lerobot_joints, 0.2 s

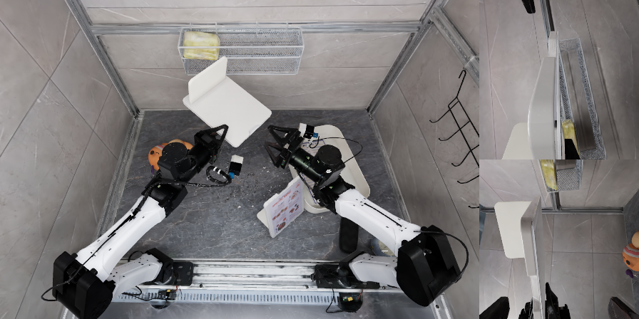R joints 30 75 43 36 -20 93, 341 -43 332, 65 76 7, 4 7 -100, 81. L joints -29 64 49 15 6 101, 338 92 371, 81 -59 1, 11 15 -98, 14. Camera -104 28 932, 52 3 -85, 2 -100 -2
{"right_j1.pos": 30.1, "right_j2.pos": 75.1, "right_j3.pos": 43.4, "right_j4.pos": 36.2, "right_j5.pos": -19.7, "right_j6.pos": 92.5, "right_grip.pos": 86, "left_j1.pos": -29.5, "left_j2.pos": 63.8, "left_j3.pos": 48.8, "left_j4.pos": 15.1, "left_j5.pos": 6.4, "left_j6.pos": 101.2, "left_grip.pos": 15}

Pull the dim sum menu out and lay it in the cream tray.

{"right_j1.pos": 30.5, "right_j2.pos": 75.8, "right_j3.pos": 44.1, "right_j4.pos": 36.2, "right_j5.pos": -18.8, "right_j6.pos": 92.3, "right_grip.pos": 85, "left_j1.pos": -32.2, "left_j2.pos": 63.5, "left_j3.pos": 53.9, "left_j4.pos": 9.8, "left_j5.pos": 3.3, "left_j6.pos": 114.6, "left_grip.pos": 0}
